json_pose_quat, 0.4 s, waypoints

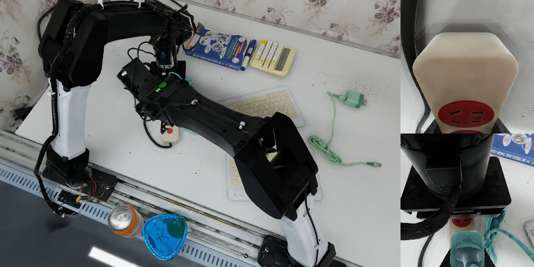R 280 145 104, 63 20 -75, 32 -95 2, 26. L 336 174 28, -18 -9 -98, 37 -93 2, 46. Camera -82 -77 722, 41 15 -90, 35 -94 0
{"right": {"position": [0.280, 0.145, 0.104], "rotation": [0.047, -0.922, -0.155, -0.351], "gripper": 0.026}, "left": {"position": [0.336, 0.174, 0.028], "rotation": [0.028, 0.977, 0.185, -0.099], "gripper": 0.046}}

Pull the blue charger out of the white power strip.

{"right": {"position": [0.282, 0.143, 0.112], "rotation": [0.054, -0.915, -0.158, -0.368], "gripper": 0.000}, "left": {"position": [0.341, 0.182, 0.040], "rotation": [0.012, 0.978, 0.189, -0.090], "gripper": 0.062}}
